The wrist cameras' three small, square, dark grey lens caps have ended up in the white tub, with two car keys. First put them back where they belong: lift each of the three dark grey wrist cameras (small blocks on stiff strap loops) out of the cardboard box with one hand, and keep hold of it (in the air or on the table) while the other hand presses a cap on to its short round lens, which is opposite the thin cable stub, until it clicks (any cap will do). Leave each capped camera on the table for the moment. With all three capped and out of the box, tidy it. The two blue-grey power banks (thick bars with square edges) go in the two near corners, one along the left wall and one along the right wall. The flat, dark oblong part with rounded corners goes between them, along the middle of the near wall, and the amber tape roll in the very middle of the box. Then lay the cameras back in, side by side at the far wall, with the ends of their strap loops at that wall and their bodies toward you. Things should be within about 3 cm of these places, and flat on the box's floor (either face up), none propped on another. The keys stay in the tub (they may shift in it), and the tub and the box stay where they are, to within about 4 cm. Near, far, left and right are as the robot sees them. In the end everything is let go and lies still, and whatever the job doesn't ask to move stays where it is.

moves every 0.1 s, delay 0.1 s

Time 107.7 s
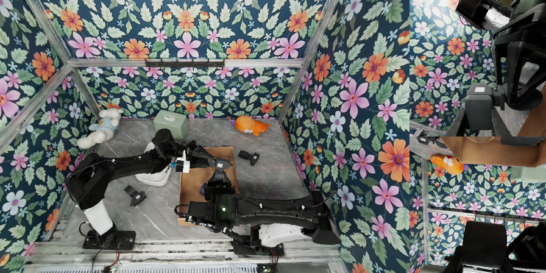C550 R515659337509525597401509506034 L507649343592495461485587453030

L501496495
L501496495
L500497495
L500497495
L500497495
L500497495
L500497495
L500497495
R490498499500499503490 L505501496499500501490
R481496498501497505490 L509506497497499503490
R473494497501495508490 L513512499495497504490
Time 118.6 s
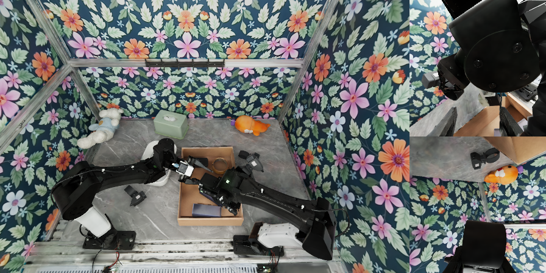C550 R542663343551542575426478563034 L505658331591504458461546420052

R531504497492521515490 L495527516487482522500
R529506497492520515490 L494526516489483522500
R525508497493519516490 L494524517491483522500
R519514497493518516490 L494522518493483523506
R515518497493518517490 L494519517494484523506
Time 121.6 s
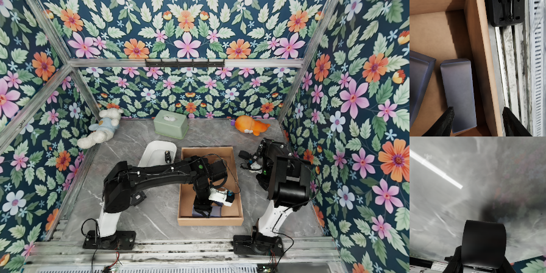C550 R576713348516596477577503564034 L505697314520592467482470406059

R489514489495506508490 L489511520504495509500
R489511489495505507490 L489509521504495508500
R488508489496504506490 L489508521504495507500
R488505489496503506490 L489507522504495506500
R488505488496503506490 L490506522503495505500
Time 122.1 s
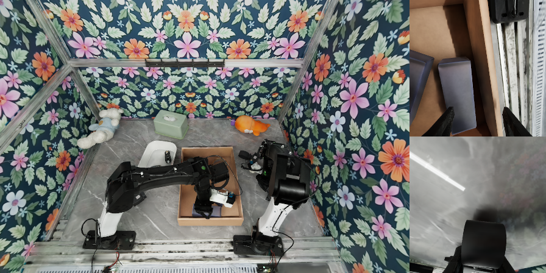C550 R577715348513596476579505561034 L505699314517593467482470406059

R488504488496503506490 L490506522503495505500
R489504488496503505490 L491505519503496504500
R490503489496502505490 L493504515502496503500
R493501492497502503490 L496502509501498502500
R494501493497501503490 L498501502
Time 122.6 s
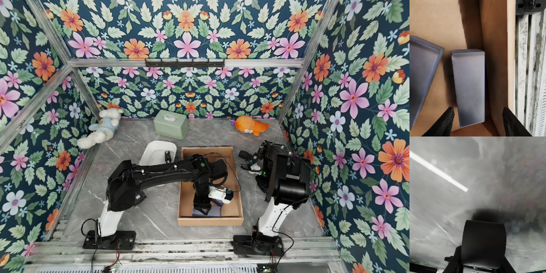C550 R575716347510596475580507560034 L502700319514595470487472405059

R494501493497501503490
R495501494497500503490
R497501496
hold
hold
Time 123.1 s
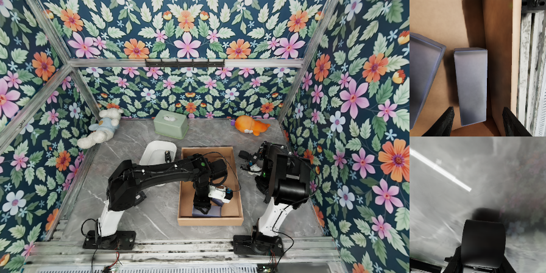C550 R574716345507596473581510558034 L502700319513595471488472405059

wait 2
R500501500500500500523 L501510498
R500501500500500499523 L501521498500499499500
R501498501500500499520 L502532496
R503493503 L504535495
R504490505502500498500 L508530496
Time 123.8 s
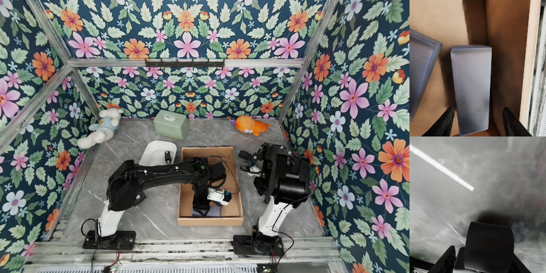C550 R573717344505595470581514558055 L501706319512595470489472405059

R505490506503500498500 L509522498
R505485508504500498500 L507513497
R505481510505499497500 L506507497
R506478511505499497500 L504505496
R506477511505499497500 L502505495
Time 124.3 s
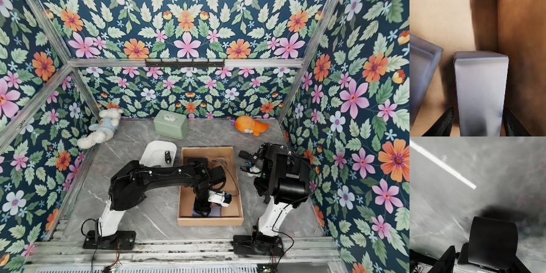C550 R572716342504595468580516557055 L502712319515595471489473404059

R506477511506499497500 L501505495
R506477510506499497500 L500504495
R506478509506499497500 L500504495
R506478510506499497500 L500503497
R506481510506499497500
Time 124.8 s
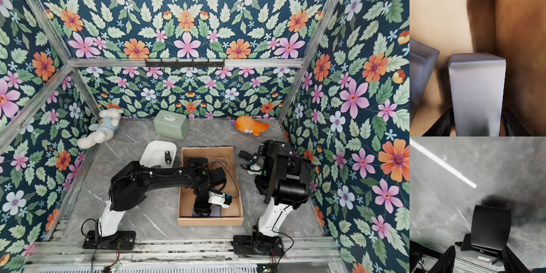C550 R573712343504594467580516557055 L503713318515595471489473404059

R506484510506499497500
R506486509506499497500
R506487510507499497500
R506487511507499496500
R507487511507499496500
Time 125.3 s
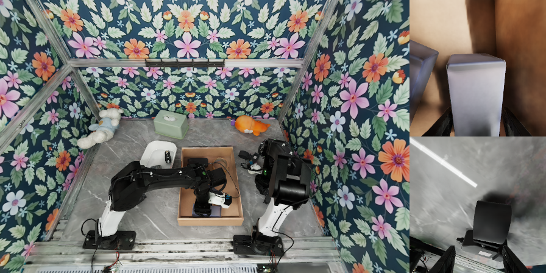C550 R573710343504594467580516557055 L503713318515595471489473404059

R506489510506499497500
R505494506503499498500
R503499501
R502501500
R501501499
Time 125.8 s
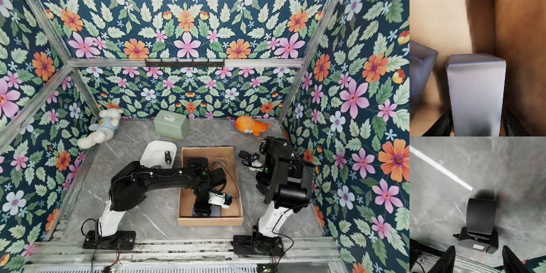C550 R574707346506596473580512558055 L503713318515595471489473404059

R501501499
L500499500500500500460
L500499500500500500460
L500499499499501500460
L500499499499500500460
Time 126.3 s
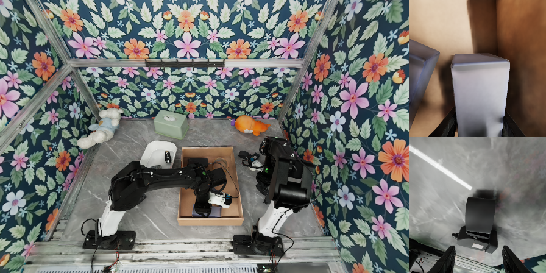C550 R574707345507596473580511559055 L503713318515595472489473404050

L500499499499500500460
L499492500
L499484501
L499467504
L498450506
L500454506
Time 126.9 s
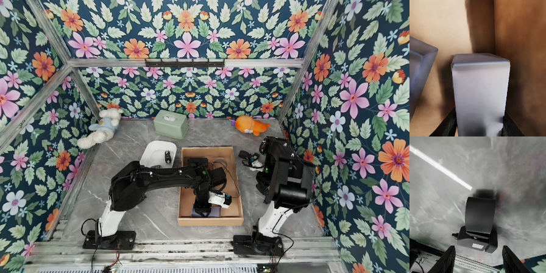C550 R574707345507596473580511559055 L502711318512595471489472405049

L501465506501501496490
L500476504501501496490
L500479503501501496490
L504479504502501495490
L506479505502501494490
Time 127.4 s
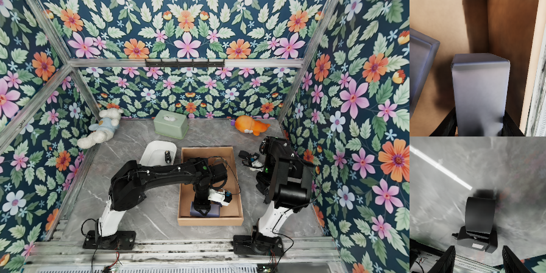C550 R574707345507596472580511559055 L501706318510595470490470405049

L506480505502501493490
L505483504502500494490
L503487503501500495490
L503492501
L502498500
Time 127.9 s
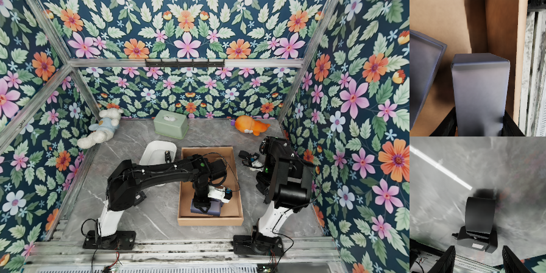C550 R574707345507596472580511559055 L502701319514595471488473404049

hold
hold
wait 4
L499491501501493504490
L498480501502486507490
L496473501503479509490
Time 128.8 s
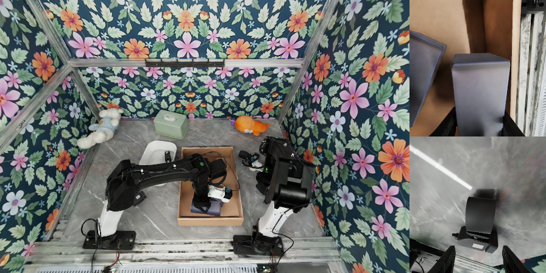C550 R574707345507596472580511559055 L502699319515595471490472404049

L492474501504476512490
L484482500505474514490
L482486499505473514490
L480491499506472513490
L480493501507472512490
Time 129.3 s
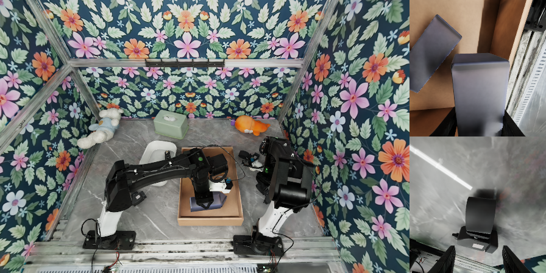C550 R574707345507596472580511559055 L501690320513596477519475405049

L480497501508472511490
L478501501508472511490
L478505501509472512490
L479506502509472511490
L480505503510471511490
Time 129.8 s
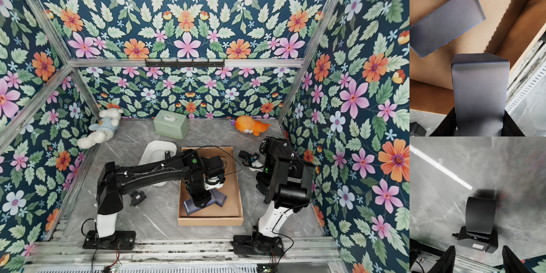C550 R574707345507596472580511559055 L495688319509598485550482415049

L480505504510471510490
L480504505510471510490
L479504505510471510490
L480504506511471510490
L480504506511472511490
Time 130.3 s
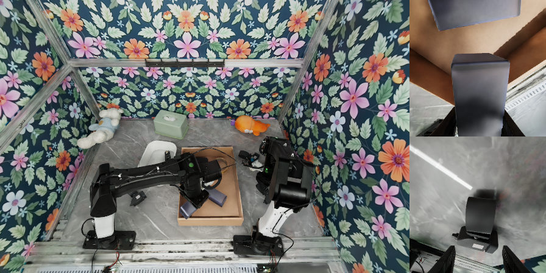C550 R574707345507596472580511559055 L490688319505600492575491435049

L481504508511472511490
L482504510512471511490
L485503513513471510490
L488502514514471509490
L492502516514474508490
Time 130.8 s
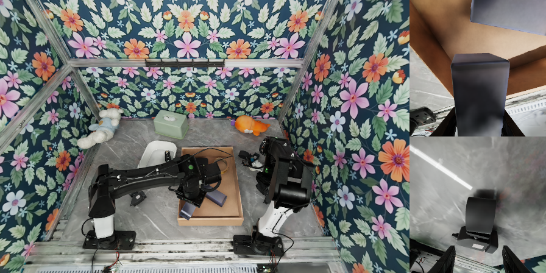C550 R574707345507596472580511559055 L488688320500600500593500462049

L496502517514476508490
L496504517513479508490
L494510516512481509490
L490514515512481510490
L489514514511482510490
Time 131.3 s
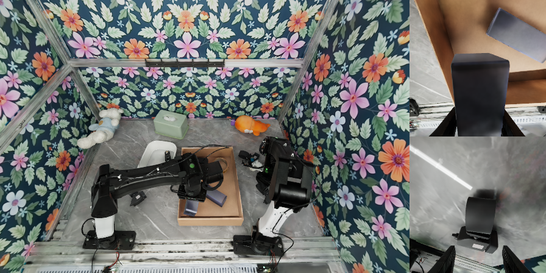C550 R574707345507596472580511559055 L489686323498600507599502488049

L489513512510487509490
L490511511509492509490
L490511510508496509490
L490511509508498509490
L491511509507498509490
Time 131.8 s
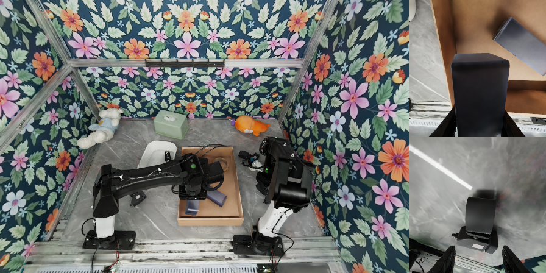C550 R574707345507596472580511559055 L488686324496600509600504500049

L491511508507498509490
L491510507507499508490
L492506506506500506490
L493502505504500504490
L495501504503500503490
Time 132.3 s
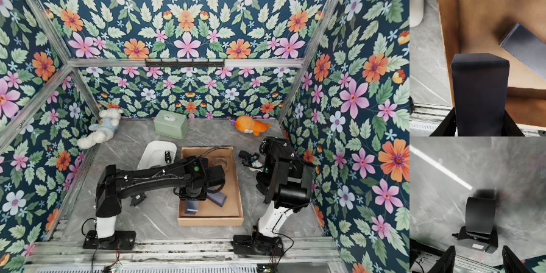C550 R574707345507596472580511559055 L487689326491599514600509502049

L497500502
L498501501
hold
hold
hold
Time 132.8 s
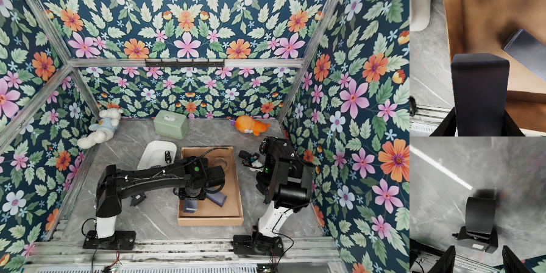C550 R574707345507596472580511559055 L486689327488598516599511502049

hold
L500515499
L500530499
L502540499
L507526501500500496490
L513521501501500494490
L513519500501500493490
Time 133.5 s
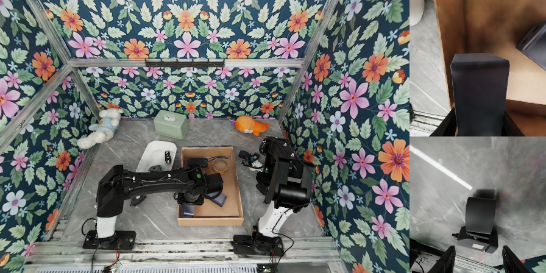C550 R574707345507596472580511559055 L483700326484598514599516502049

L510521498500500495490
L508518497500500496490
L509514497500500496490
L509512497500500496490
L508511497500500496490
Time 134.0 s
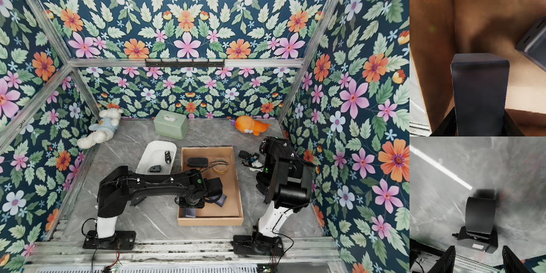C550 R574707345507596472580511559055 L484707325486598515599514502049

L506510497500500497490
L506510497
L506510497
L506509498
L505506499
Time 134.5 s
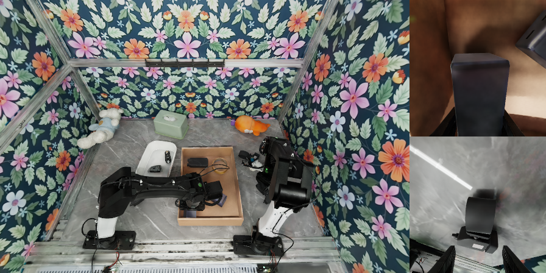C550 R574707345507596472580511559055 L484711324487598516599513501049

L505503499
L505502499
L505502499
L505502500
L505502500
L505502500
L504502499
L503502499
L503501499
L503501499
L503501500
L503501499
L503501499
L503501499
L503501500
L503501500
L503501500
R489490499502498499500 L502501500499500499514
R478480498504496499500 L502501500499500499511
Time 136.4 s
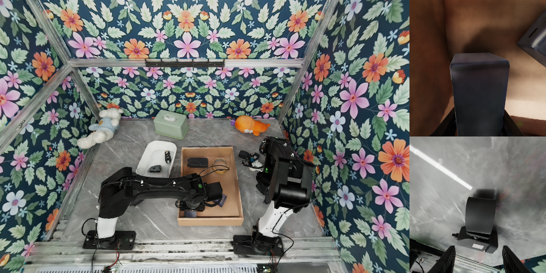C550 R574707345507596472580511559055 L484712324487598516599513502049

R478479497504497499500 L502501500499500499510
R472472495506496500505 L499496500
R469470493505497500505 L499492500
R473475494504497501500 L500492500
R468476494504497501500 L500479500
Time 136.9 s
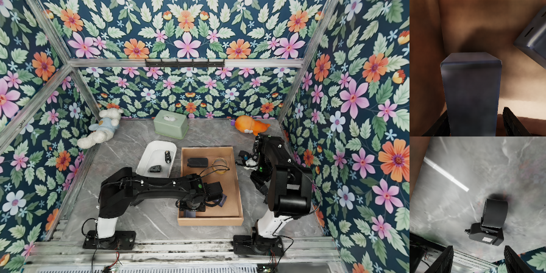C550 R565700345510597478576507565060 L485712324488598515599512502060

R465477495506497501500 L501466500
R469479497506498501500 L500466500
R465482497507498502505 L495461500
R462486497507499503505 L488456499500500504500
R466490499506499503500 L485460499500500505500
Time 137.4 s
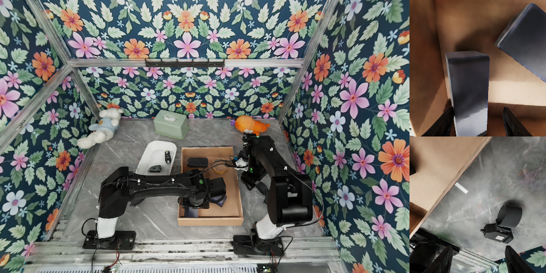C550 R554696343512598483571504571063 L490704324493599515600507502060

R463491498506499504500 L476457504501501504500
R461493497506499504500 L465457508502502505500
R465493498506499503500 L466462507502502505500
R466493499507499504505 L459470516504503504500
R467493500507500505505 L454481522505504503500
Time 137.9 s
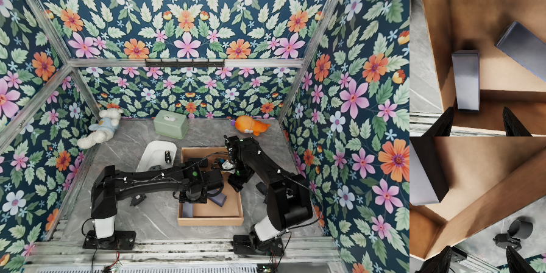C550 R540695341512598486565503576065 L487693326496599516600504500060

R464493501508499505500 L448488526506505504500
R461494501507498506500 L449490530508506502500
R461495502507498507500 L453490530508508501500
R461495503507499507500 L457492529508508501500
R459497504507499507500 L458488530509508500500
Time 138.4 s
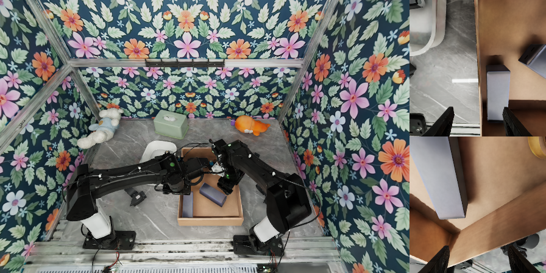C550 R529695339510599491561501579069 L471691335498598520600502497060

R458499504506498507500 L459486528509509500500
R460500505506498507500 L459485526508509501500
R469498506505500506500 L469487519507507502500
R475500506505501506500 L474488514506507503500
R479501507505501506500 L476490511504506503500
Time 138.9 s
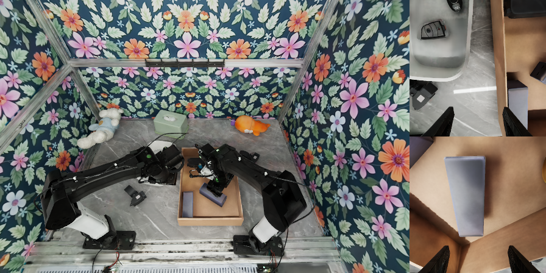C550 R518697337507600494557501582069 L460687344505596528600497491060

R480504505504500506500 L474489511504505503500
R482505504503499505500 L475489509503504503500
R485506502502499504500 L479491505502504503500
R487506501502499504500 L481493503501503503500
R488505500502499504500 L482494502501503503500
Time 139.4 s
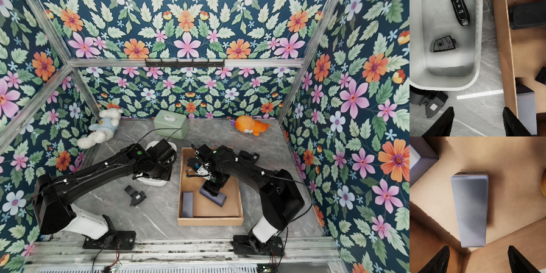C550 R514699339504600497556500583069 L454684349507595531599497486060

R488505500502499504500 L483493501501502502500
R487504500502500504500 L483493501501502502500
R488503501501500504500 L484493500
R489502500501500503500 L486495499
R491501500 L488496497
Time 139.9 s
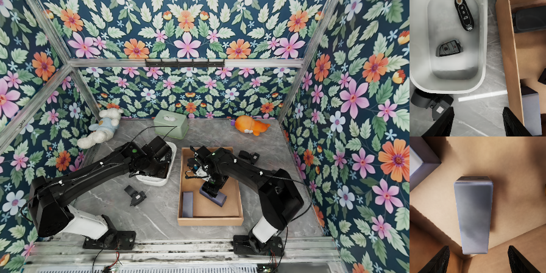C550 R513701339503600498555500583069 L451683351508594533599497484060

R492500500 L489497497
R492500500 L490497497
R493500500 L490497497
R494500500 L490497497
R496499500 L490497496
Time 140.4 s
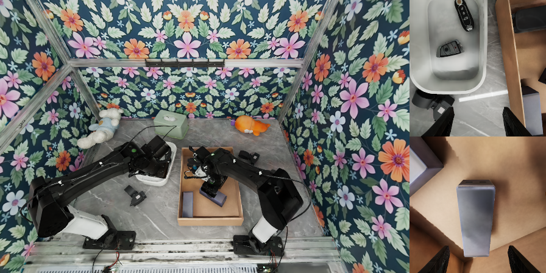C550 R511701339502600499555500583069 L451683351508594533599497483060

R498499500 L491499496
L494500497
L496501499
L497501500
hold
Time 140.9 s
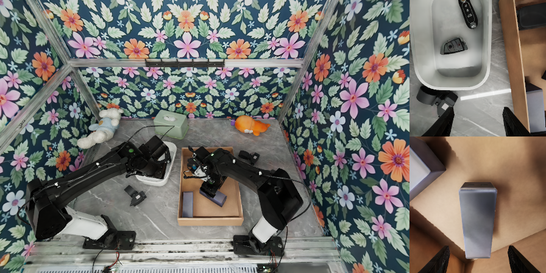C550 R511701339501600499556501583069 L449682350507594532599498483060

hold
hold
hold
hold
R500510500
R500518500
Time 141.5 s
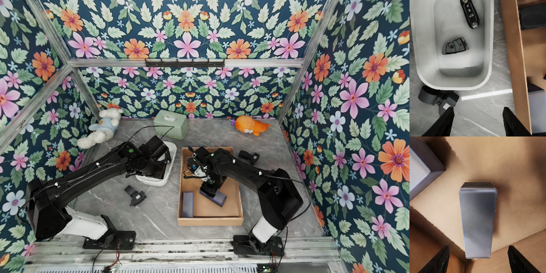C550 R511701339501600499556501583069 L448682350506594532599499483060

R500520499
R498520501
R497517503
R497516503
R498514503
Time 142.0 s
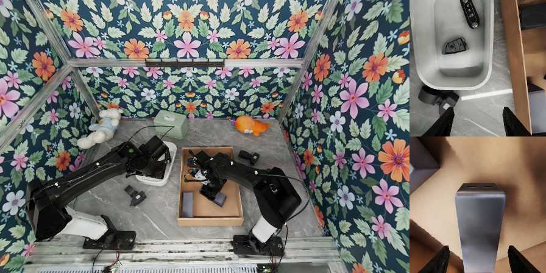C550 R511708338501600498555501583069 L448682350506594532599499483060

R498513503
R498512502
R499512501
R499512501
R500509501
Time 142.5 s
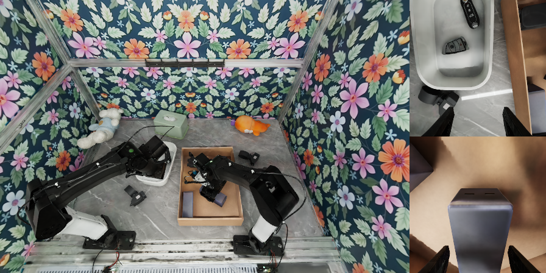C550 R511712338501600499555501583069 L448682350506594532599499483060

R500506501
R500504501
R500503501
R501503500
R501503499
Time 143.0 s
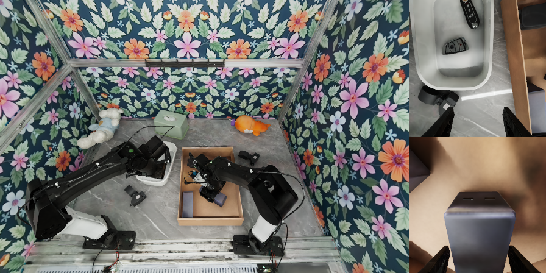C550 R510713339500600499555500583069 L449682350506594532599499483060

R501502499
hold
hold
R500500500500500501460
R500500501500500501460
